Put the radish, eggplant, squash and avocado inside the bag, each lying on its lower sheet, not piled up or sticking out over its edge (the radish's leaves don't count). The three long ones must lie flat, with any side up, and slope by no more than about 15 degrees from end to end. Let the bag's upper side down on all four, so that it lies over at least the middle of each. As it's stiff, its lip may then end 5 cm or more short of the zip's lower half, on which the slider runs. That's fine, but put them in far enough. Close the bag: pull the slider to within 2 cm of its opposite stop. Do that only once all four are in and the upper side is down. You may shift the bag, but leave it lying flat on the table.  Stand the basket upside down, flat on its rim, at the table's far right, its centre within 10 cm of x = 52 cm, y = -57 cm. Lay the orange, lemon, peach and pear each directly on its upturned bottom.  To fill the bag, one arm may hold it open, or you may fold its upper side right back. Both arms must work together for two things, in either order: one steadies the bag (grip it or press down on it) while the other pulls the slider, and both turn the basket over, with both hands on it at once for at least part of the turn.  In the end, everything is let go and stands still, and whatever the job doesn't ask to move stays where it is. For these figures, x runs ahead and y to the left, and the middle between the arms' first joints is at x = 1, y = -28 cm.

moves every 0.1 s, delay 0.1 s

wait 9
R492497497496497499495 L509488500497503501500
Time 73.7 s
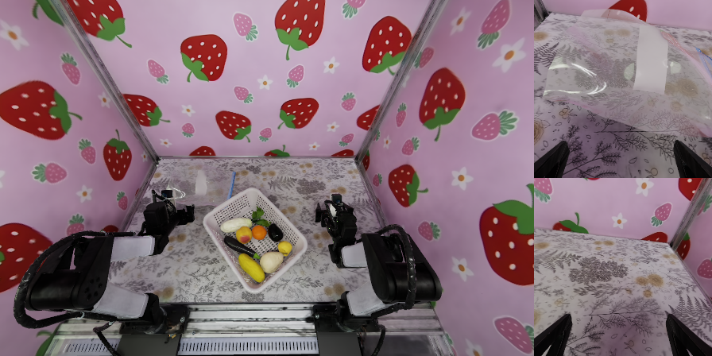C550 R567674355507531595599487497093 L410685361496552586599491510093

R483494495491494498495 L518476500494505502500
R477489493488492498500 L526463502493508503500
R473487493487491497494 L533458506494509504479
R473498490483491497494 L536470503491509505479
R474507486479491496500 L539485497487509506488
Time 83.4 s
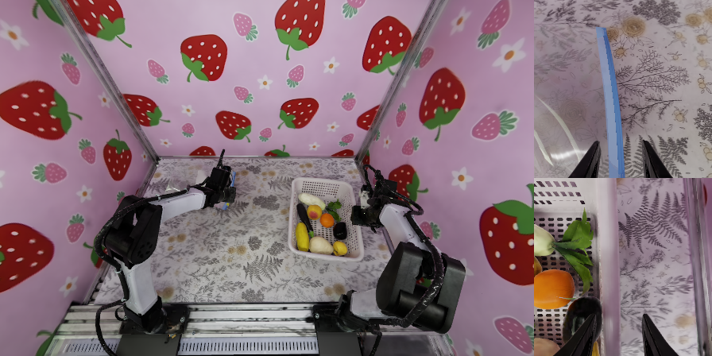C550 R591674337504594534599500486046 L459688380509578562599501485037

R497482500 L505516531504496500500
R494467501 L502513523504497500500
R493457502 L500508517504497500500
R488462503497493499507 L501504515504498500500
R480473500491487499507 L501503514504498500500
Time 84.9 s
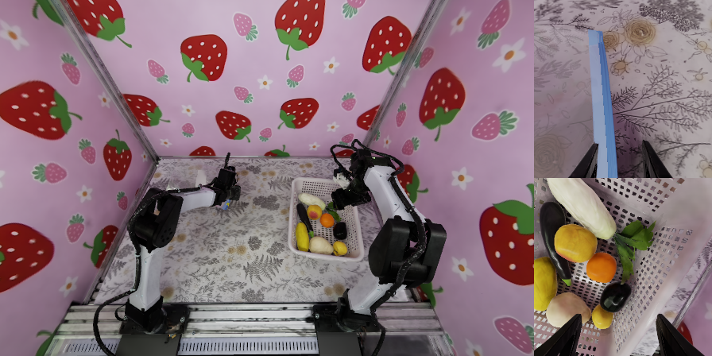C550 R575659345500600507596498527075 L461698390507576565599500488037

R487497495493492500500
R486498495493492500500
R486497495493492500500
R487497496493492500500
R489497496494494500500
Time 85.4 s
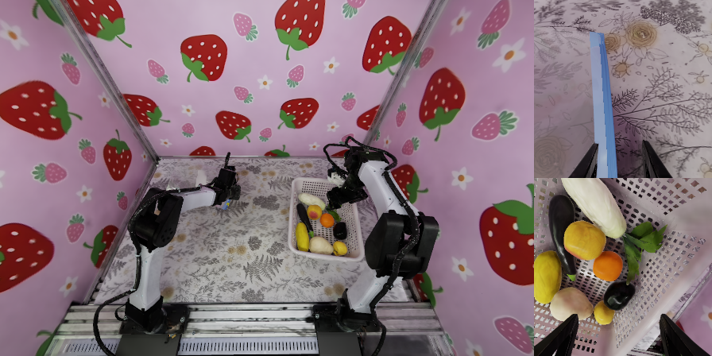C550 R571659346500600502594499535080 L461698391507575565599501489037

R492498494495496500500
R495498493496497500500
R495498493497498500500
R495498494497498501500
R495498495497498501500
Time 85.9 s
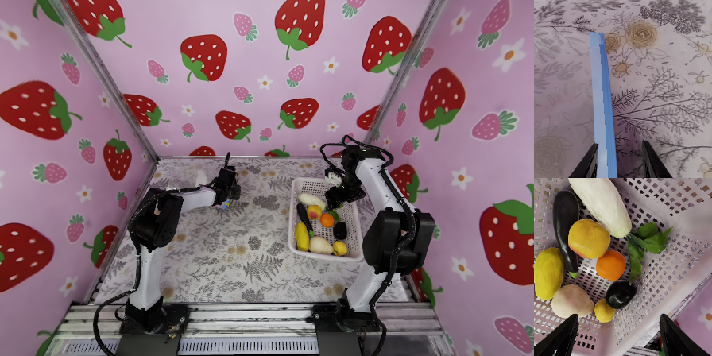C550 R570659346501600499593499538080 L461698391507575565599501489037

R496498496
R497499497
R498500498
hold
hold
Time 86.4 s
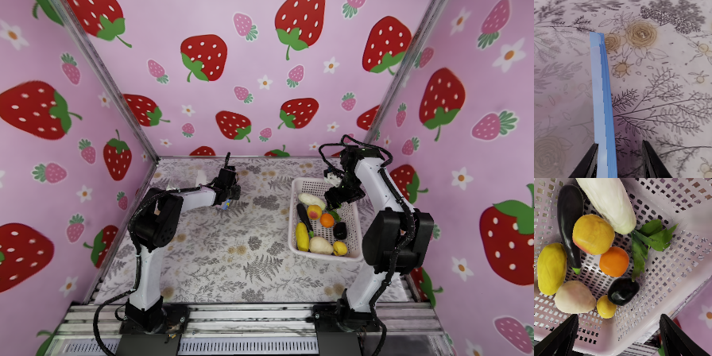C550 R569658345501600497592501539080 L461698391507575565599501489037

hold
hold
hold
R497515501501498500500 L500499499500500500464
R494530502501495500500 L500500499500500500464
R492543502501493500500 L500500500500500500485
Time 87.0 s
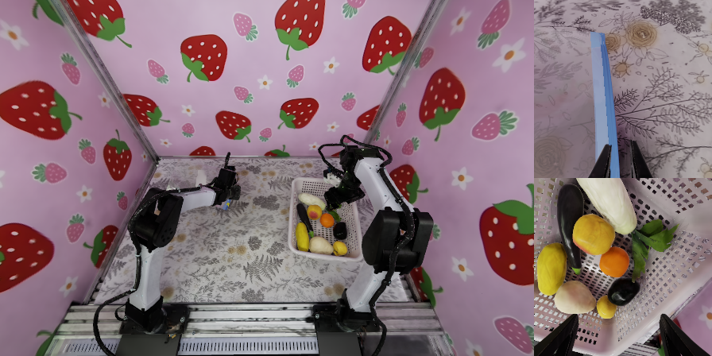C550 R569660345501600496592501540080 L461698391507575565599501489009

R494534504502494500500
R495533509504494500500
R496537511504495500500
R495544507503495500500
R497548506502496500500
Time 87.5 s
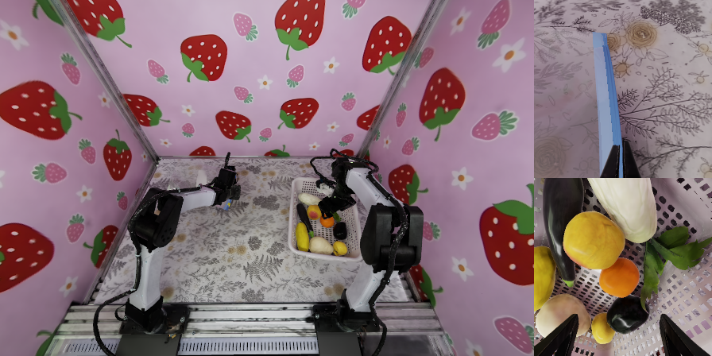C550 R566674345501600495588501547080 L461698391507575565599501489003

R499547507503498500500
R500537508504499500500
R500529508504499500500
R500517507504500500493
R500511505504500500493
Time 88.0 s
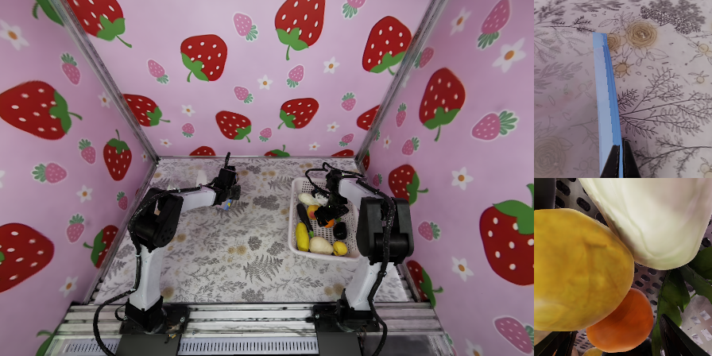C550 R566689346501600495587502549079 L461698391507575565599501489003

R500507502502500500486
R500506499501500500486
R500504498501500500486
R500504498500500500486
R500488498500500500486
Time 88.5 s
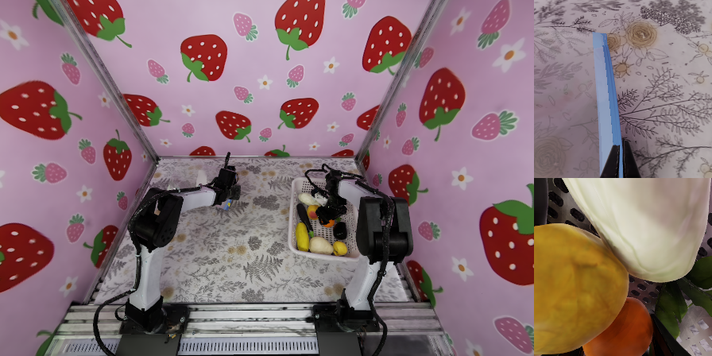C550 R566690347501600497587500550058 L461698391507575565599501489003

R500473498500500500486
R500459498500500500486
R500447499501500500493
R500440499502500500493
R500441497501500500493
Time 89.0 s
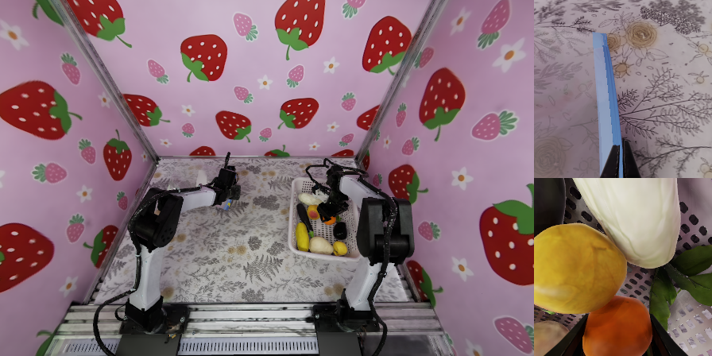C550 R566683348501600497587501550056 L461698391507575565599501489003

R500455493
R500463491
R500467490
R500466493
R500467496
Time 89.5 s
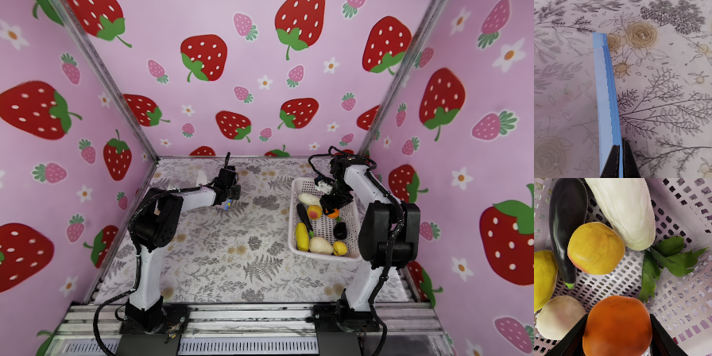C550 R566670348501600496587501550056 L461698391507575565599501489003

R500471495
R500474494
R500475495
R500475496
R500475497
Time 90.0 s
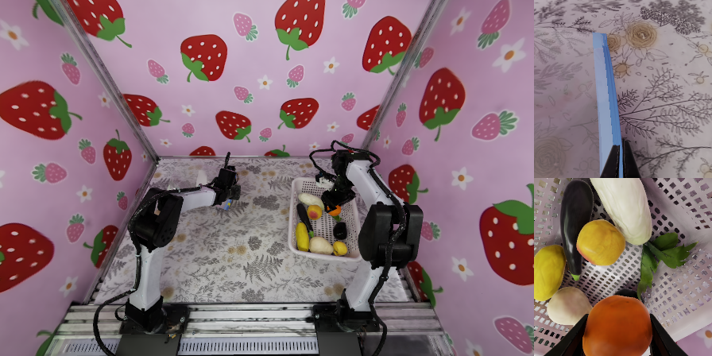C550 R566665347501600495587502550056 L461698391507575565599501489003

R500476497
R500480497
R500483497
R500485497
R500485497
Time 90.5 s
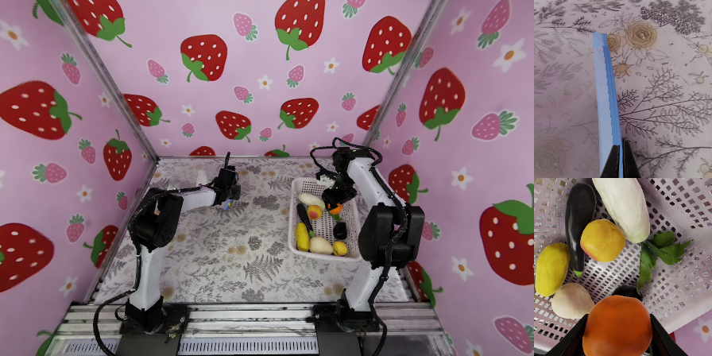C550 R566662347501600495587502550056 L461698391507575565599501489003

R500485498503500500490
R500486499503500500490
R500490499
R500495499
hold
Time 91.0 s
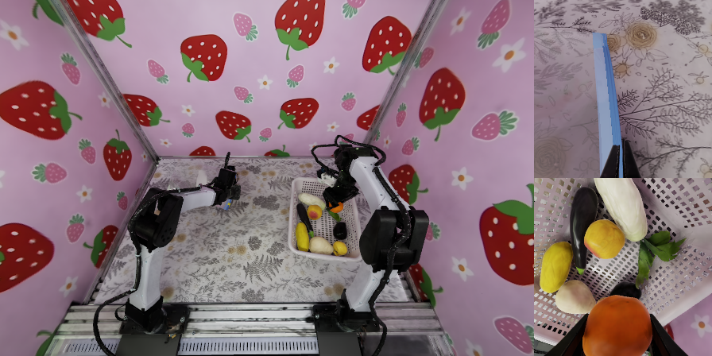C550 R566658347501600497587500550056 L461698391507575565599501489003

R500502500
R500502501
R500502501
R500502501
R500502501
R500502501
R500502501
R500502501
R500502501
R489502491 L500500499500500501532
R477502481 L499500499500500501532
R468502472 L499500499500500501523
R476497479
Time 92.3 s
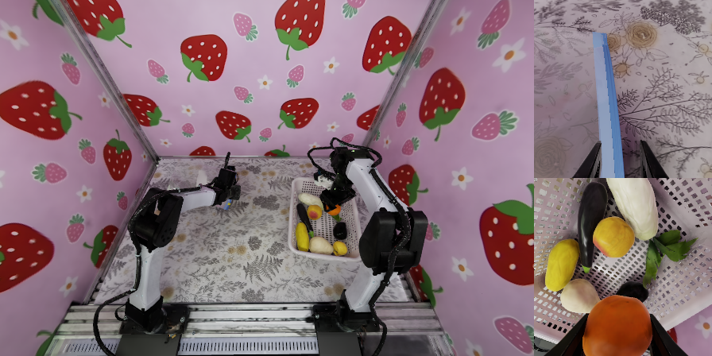C550 R561660343501600495586502552056 L461698391507575565599501489033

R478495481503504500490 L499498500
R476497479503505500490 L499496500
R471500472501504500490 L499494500
R477499479501504500490 L499494501
R478498480502505500490 L500495501
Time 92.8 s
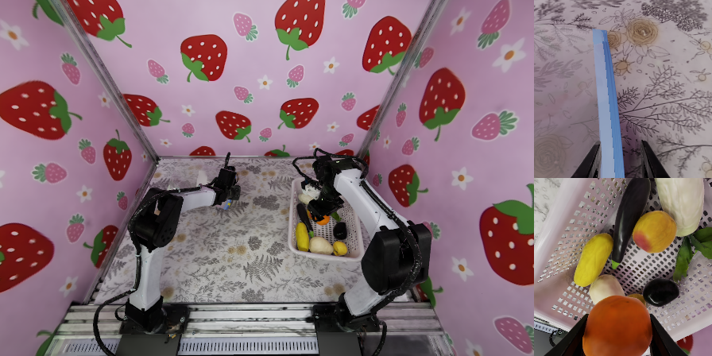C550 R549659334502600496584501554056 L461699390506576565599501489034

R477500478501506500490 L500496502
R471501472501505500490 L500497502
R478500479501504500490 L500497502
R479500480501505500490 L500499502
R477501478501506500490 L500501502
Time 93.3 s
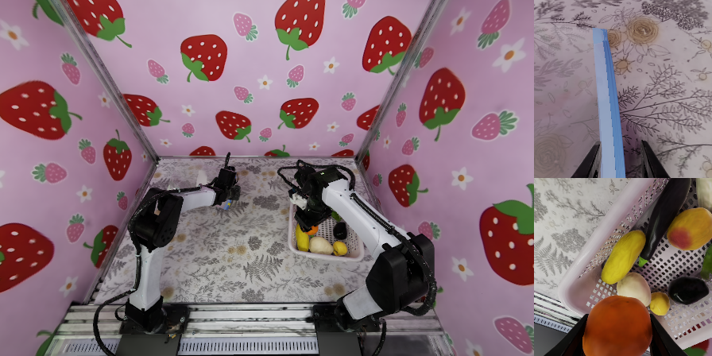C550 R538658325502600497584500554056 L461699390506576564599501489034

R471501472501505500490 L500502502
R478500478501505501490 L500502502
R479500480501506501490 L500502502
R477501479501507500490 L499502502
R470502473501505500490 L500502502
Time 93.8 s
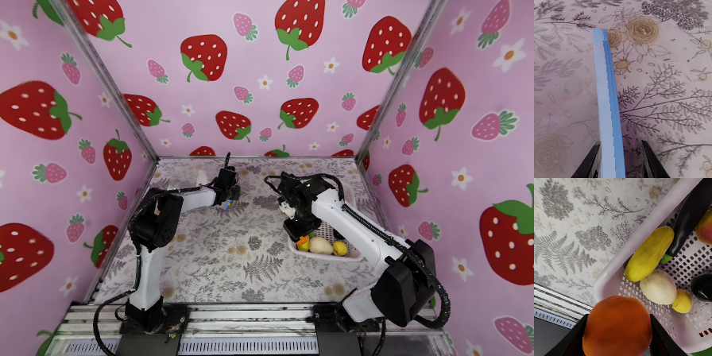C550 R527658316502600497585500553056 L461699390506576565599501489034

R478501479501505500490 L499502502
R480501480501506501490 L499502501
R478502479501507501490 L499502500
R471503473501506501490 L499502499
R477503479500505501490 L500502498
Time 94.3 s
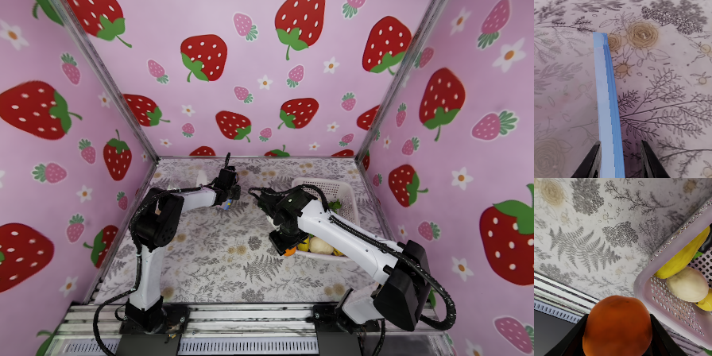C550 R516658306502600497584500554056 L461699391506575566599501489034

R480512483500506501490 L499502498
R479520484500507500490 L500502498
R475527481500506500490
R479538485500504500490
R486545493500505500490
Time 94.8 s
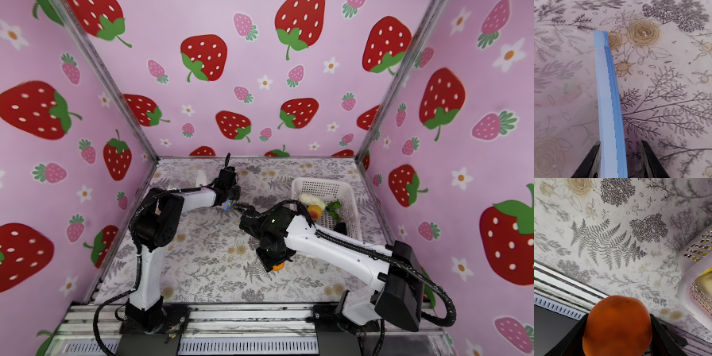C550 R507663297502600497584500554056 L461699391506575566599501489034

R491550499500505500490
R491536502501504501490
R490536503501503502490
R492539503502503503490
R495548502501503502490
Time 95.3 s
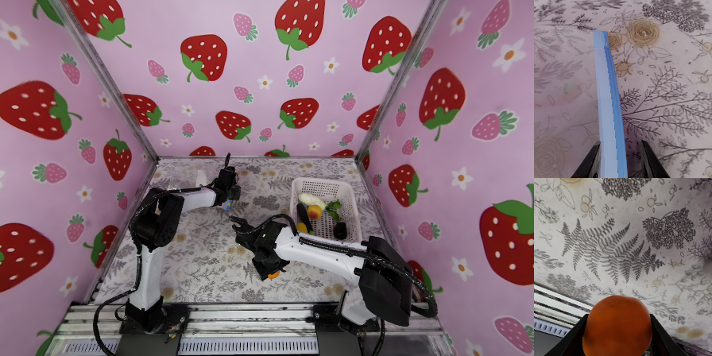C550 R504677295502600497586500552056 L461699391506575566599501489034

R496537502
R494528504
R492522504502502503490
R496519502
R499517500
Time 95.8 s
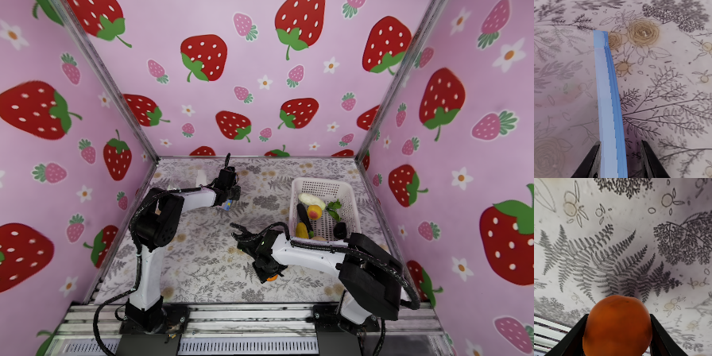C550 R504689295501600498586500551056 L461699391506575566599501489034

R500511500500501500517
R501509500500501500517
R502508500499501499512
R503508499
R503493499
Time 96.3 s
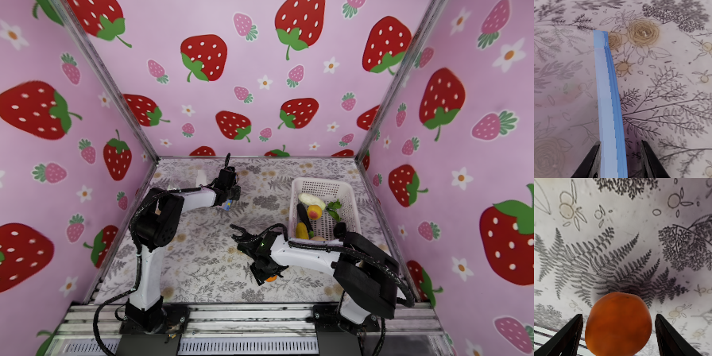C550 R503691296500600498586501551071 L461699391506575566599501489034

R503477499
R502462500
R501464500
R504460499500502501500
R508459498500503499500
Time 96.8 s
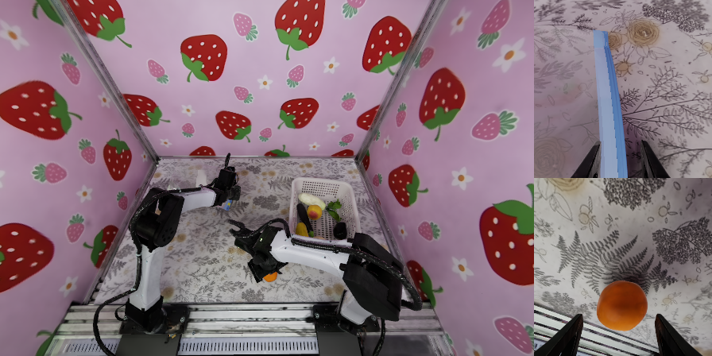C550 R502683296500600498586501551071 L461699391506575566599501489034

R508455499500504499500
R509452503502512501500
R513453505504519502500
R521460513505524502500
R527465522506527502500
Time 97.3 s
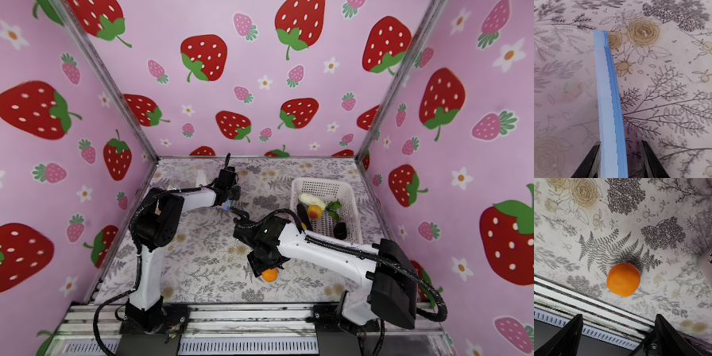C550 R502667296497600500590503543071 L461699391506575566599501489034

R533475531507529502500
R534482535508529503500
R534489536508527503500
R535493537508525503500
R529498530507520502500
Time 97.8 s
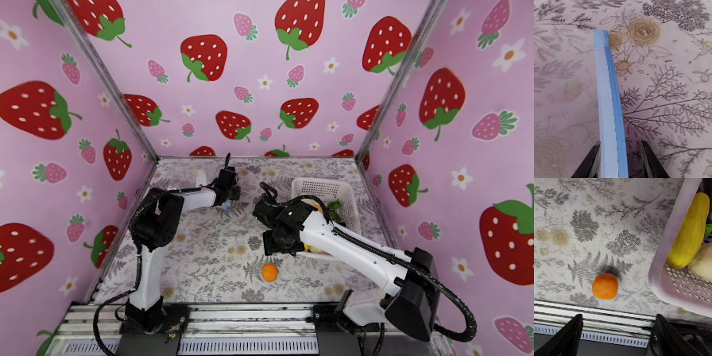C550 R514659306494600508599505510071 L461699391506575566599501489034

R527498532508519503500
R527498535509519504500
R525497534508518504500
R527496535509519504500
R526496536509519504500
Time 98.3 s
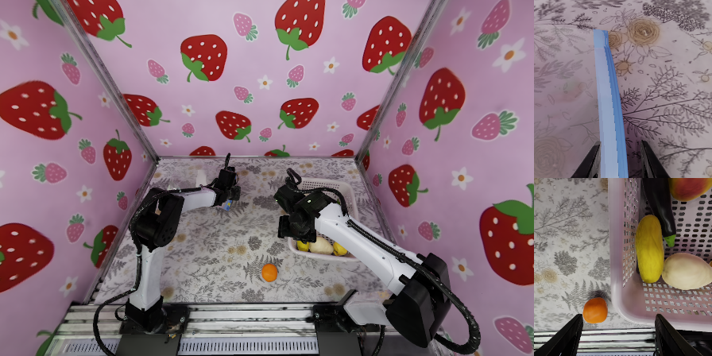C550 R524660316494599514599508486071 L461699391506575566599501489034

R525497533509517503500
R526496535509518503500
R527497537509519503500
R525498534508518503500
R526500537508520503500
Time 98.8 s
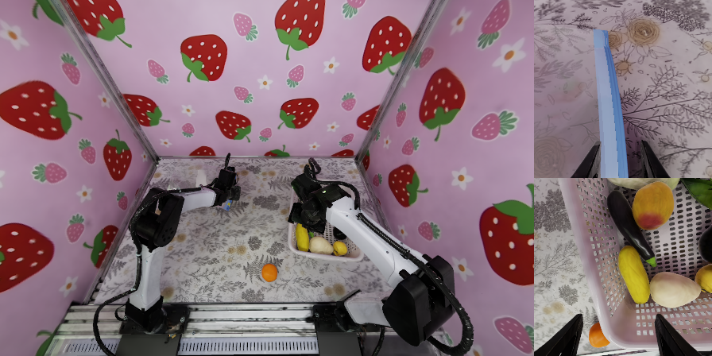C550 R534659327494597522593513465071 L461699391506575566599501489034

R526501539509521503500
R521500533508517503500
R521500534509517503506
R520501534509516503506
R522503534508517502500
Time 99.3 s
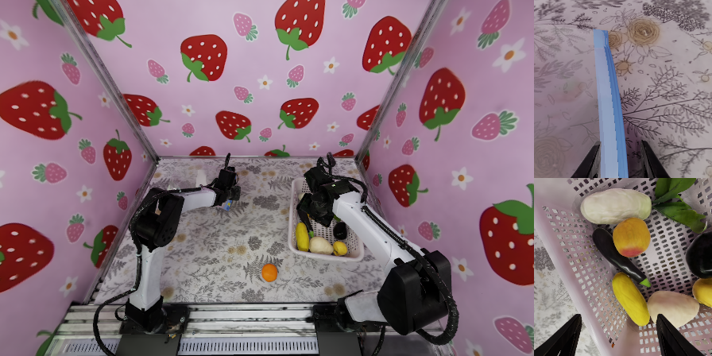C550 R542661336496596528583518448075 L461699391506575566599501489034

R519503530507514502500
R515502526508513501508
R513501524508512501508
R513502522508511501505
R513504519506511501500
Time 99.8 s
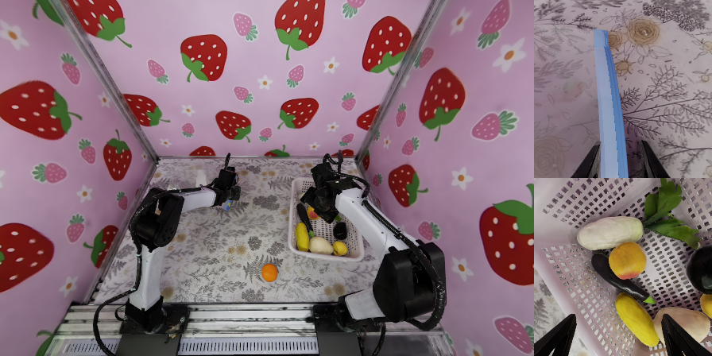C550 R547663342498595532575523438085 L461699391506575566599501489034

R513505517505510500500
R512506516505509500500
R513506515504509500500
R513506514504509500500
R512504513504508499500
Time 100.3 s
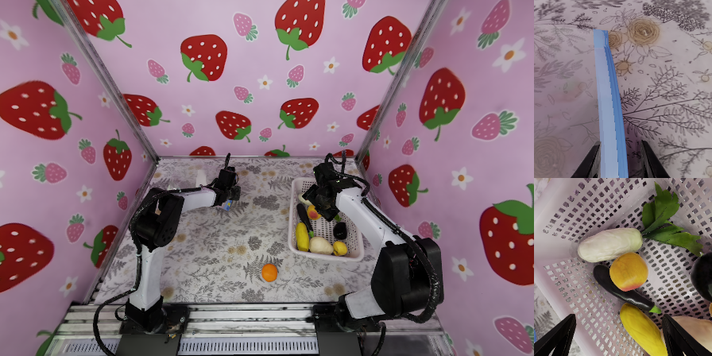C550 R549665346499594535569526432085 L461699391506575566599501489034

R509502510504506499500
R508501508504504499500
R508501507503504499500
R508501507503504498500
R508500507503504498500
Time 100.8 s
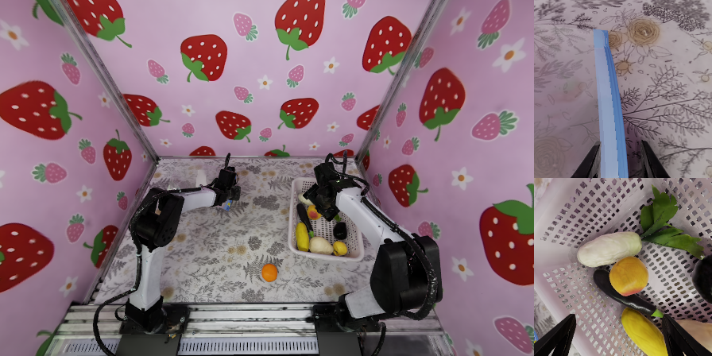C550 R549666347499593536567527431085 L461699391506575566599501489034

R507500506503503499500
R505501504
R502501502
hold
hold
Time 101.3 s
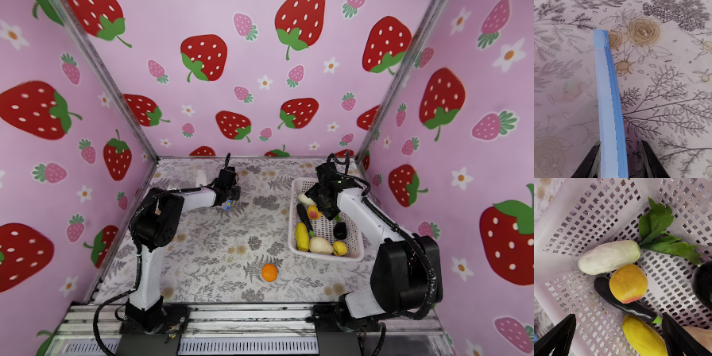C550 R551666348502592538565528429085 L461699391506575566599501489034

hold
hold
hold
R500515501 L500499500500500499466
R500530502 L500499500500500499466
R500538503 L500499500500500499486
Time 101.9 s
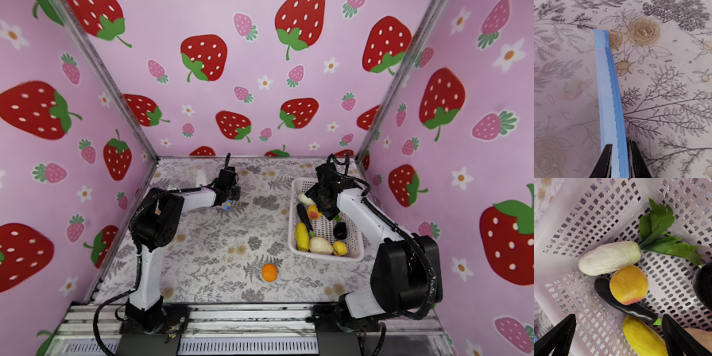C550 R551668348502592538565528429085 L461699391506575565599501489009

R500540508
R500537514503500500500
R500524515504500501500
R500521514504500501500
R500518515505500501500
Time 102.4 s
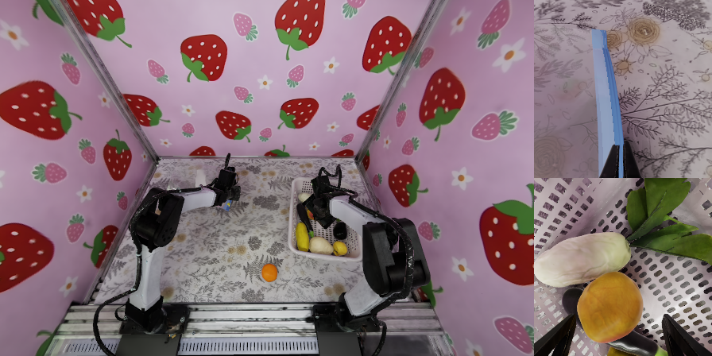C550 R552685348503594535565525428085 L461700391506575565599501489004

R500518513504499501500
R500518510
R501510508502499500493
R500503507502499501493
R500500504502499500486
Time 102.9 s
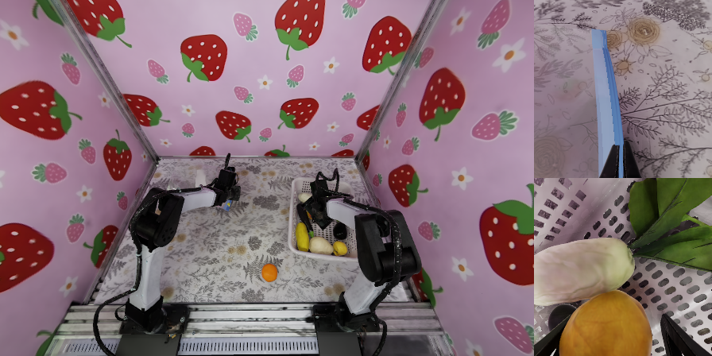C550 R552692351502593537564527428081 L461700391506575565599501489004

R500499503501499500486
R500500501500499500486
R501500500500499500486
R500486497500499500486
R500471494500499500486
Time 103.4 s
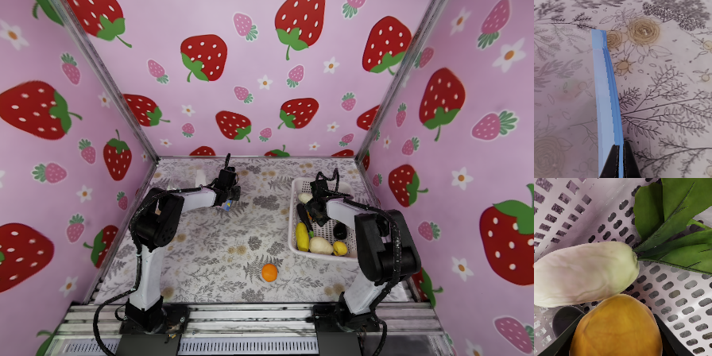C550 R552692352502592538564528429062 L461700391506575566599501489004

R500459492500499500486
R499446494501499501493
R498441497502499501493
R498446495501499501493
R499462492
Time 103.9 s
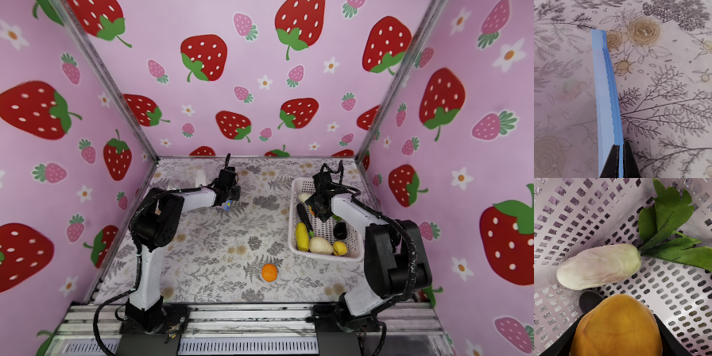C550 R552678352502592539565529429061 L461699391506575566599501489004

R499469491
R499472492
R498469495
R498469497
R498471497
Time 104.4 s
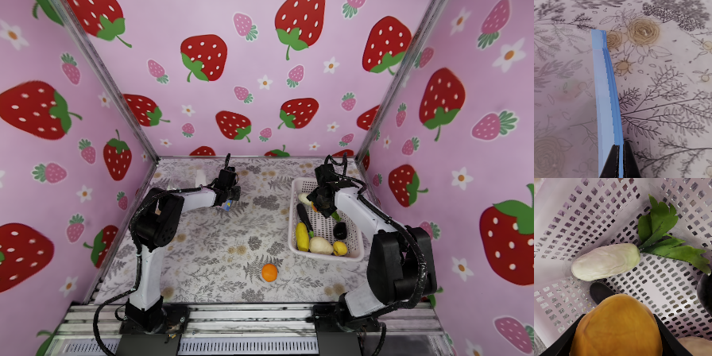C550 R552670350502593537565527429061 L461699391506575566599501489004

R498474497
R498475497
R498475498
R498475498
R498475499
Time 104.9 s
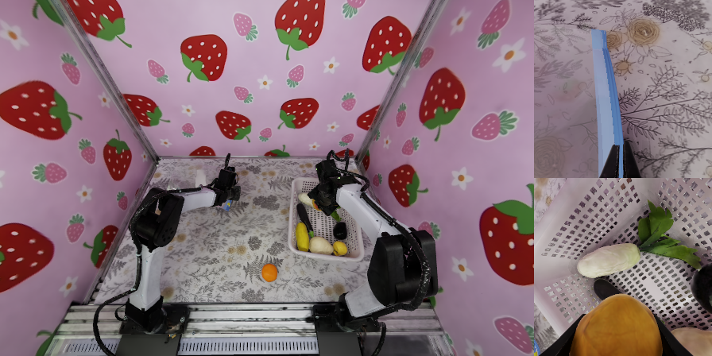C550 R552666350502593536565526428061 L461699391506575566599501489004

R498478498
R498481499
R498483498
R498483499
R498483500503500501490
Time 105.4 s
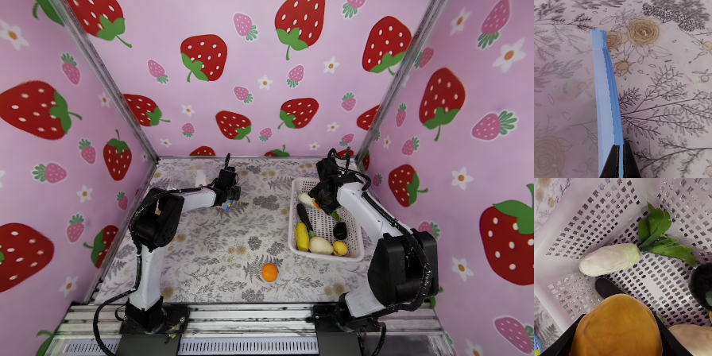C550 R552664350503594535565525428061 L461699391506575566599501489004

R498483500503500501490
R498485500503500501490
R498491499
R498497499
hold
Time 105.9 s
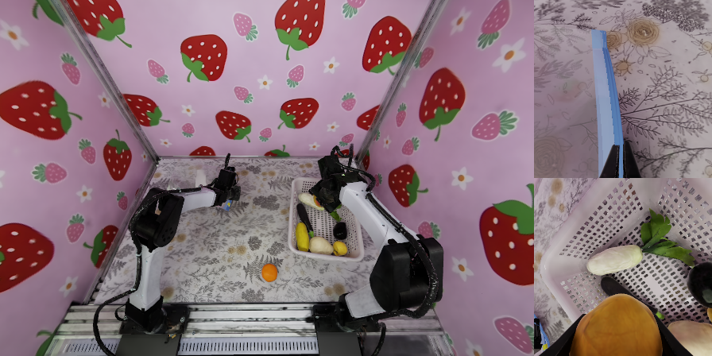C550 R552660350502592538565528429061 L461699391506575566599501489004

hold
R499502501
R499502501
R499502501
R499502501
R499502501
R499502501
R499502501
R488502492500498500490 L500500500500500501532
R476503482500497500490 L500500500500500501532
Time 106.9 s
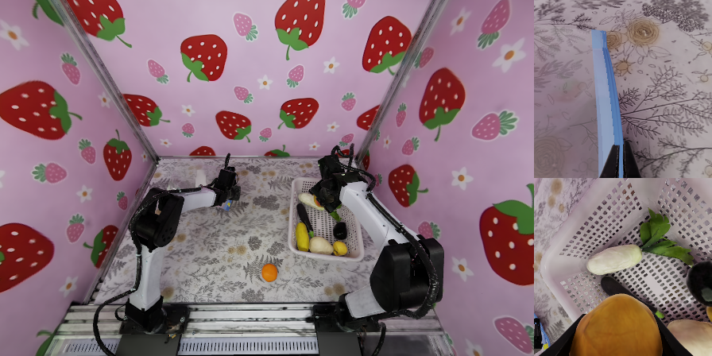C550 R552659349502592538564528429061 L461699390507575565599501489008

R467503474500496500490 L499500501500500501522
R466501468500496499490 L498498502
R470498469 L498496502
R473498469501499498490 L499494501
R475502467500500498490 L499496502
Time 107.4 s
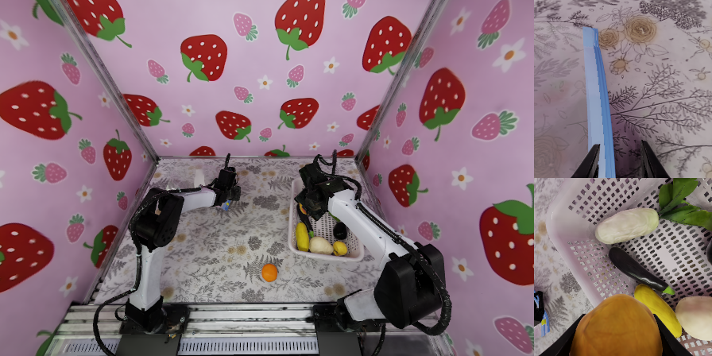C550 R536660341497592538570529435061 L461700390508576565599500488034

R476503467500500497490 L499498502
R477502467500500497490 L499499502
R477502468500500497490 L499501502
R478502468500501497490 L499502502
R478503469500501497490 L499504502
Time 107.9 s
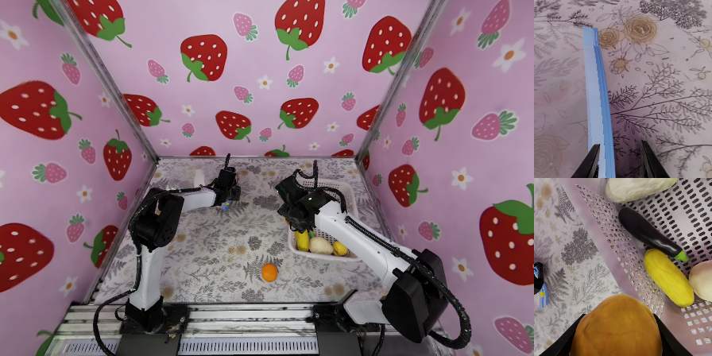C550 R521660330494592538574530440061 L461700390507576565599500488034

R478503469501501497490 L499504502
R479503470501501497490 L499504502
R479503471501501496490 L499504502
R478505473501501496490 L499504502
R477507475501500496490 L499504502
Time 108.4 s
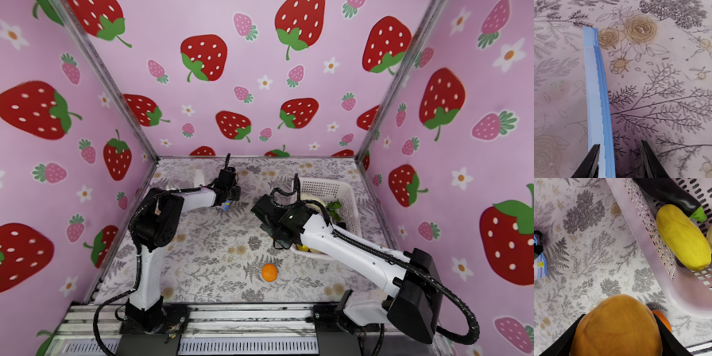C550 R507660317491592537577530444061 L461700390507576565599500488034

R476508477501500496490 L499504502
R476510477502500496490 L499503502
R475512478502499496490 L499503502
R476513478503499496490 L499503502
R476515480503498497490 L500503501
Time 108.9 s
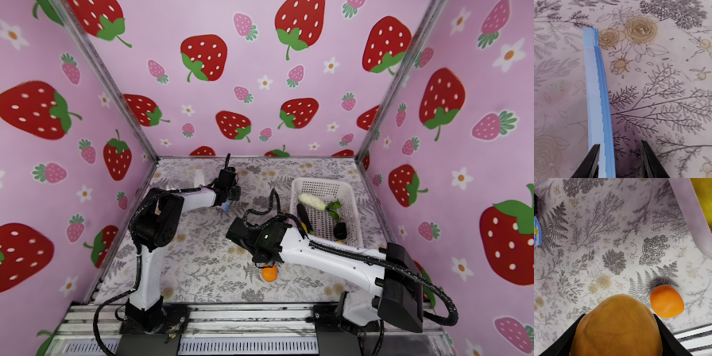C550 R494663306490593535581528449061 L461700390507576565599500489034

R474516481503498498490 L500503501
R473517482504498499490 L500503500
R476524485504498499490 L499503499
R479531488504498499490 L500503498
R484534491504499499490 L500503498
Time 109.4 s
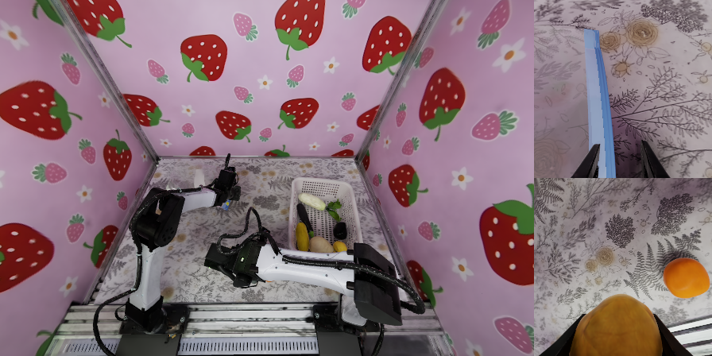C550 R482671296488593534585527454061 L461700391507575566599501489034

R493542496504500498490 L500503498
R501547500503501497490 L499503499
R505547504503502498490 L499503499
R504539505504501498490 L500503499
R503531505504501499490 L500503498
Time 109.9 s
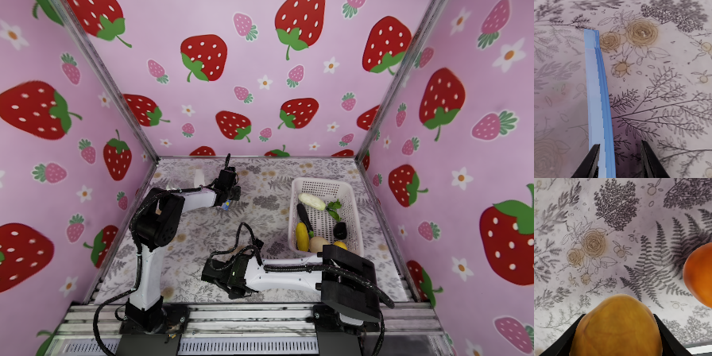C550 R478686293489593534585527455061 L461700391507575566599501489034

R503519506504501499490 L500502498
R505513505504501499490 L500502499
R508510505504501497517 L500502499
R511509504503501496517 L500502499
R512509504503501495512 L500502499
